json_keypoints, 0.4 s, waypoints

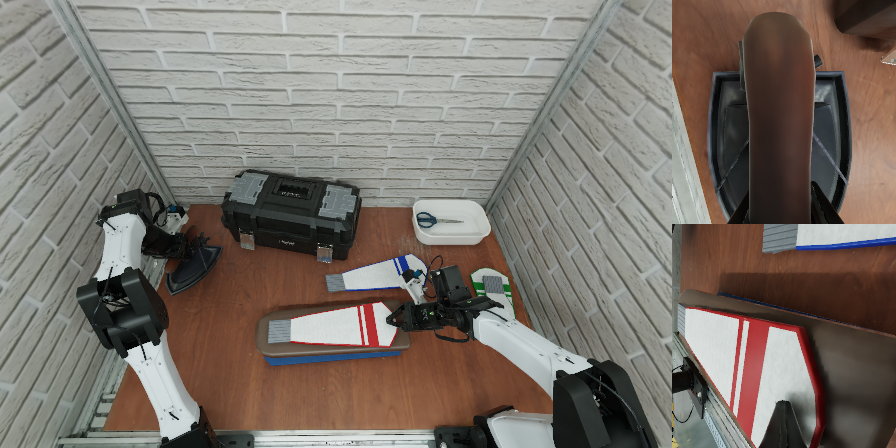R 258 -126 96, 17 70 -69, 23 -71 -67, 0. L 461 449 108, 24 -18 -95, -15 -98 14, 27. Camera -44 44 864, 63 -4 -78, -3 -100 2
{"right": {"points": [237.6, -210.0, 179.0, 256.0, -118.5, 103.0, 260.6, -132.6, 89.7]}, "left": {"points": [432.9, 470.5, 222.8, 457.8, 426.0, 111.7, 465.0, 472.2, 104.8]}}

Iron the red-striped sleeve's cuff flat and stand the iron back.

{"right": {"points": [234.5, -210.7, 172.7, 251.5, -121.9, 93.2, 255.5, -136.5, 80.2]}, "left": {"points": [441.7, 475.5, 247.1, 478.0, 448.9, 135.4, 480.6, 468.7, 133.4]}}
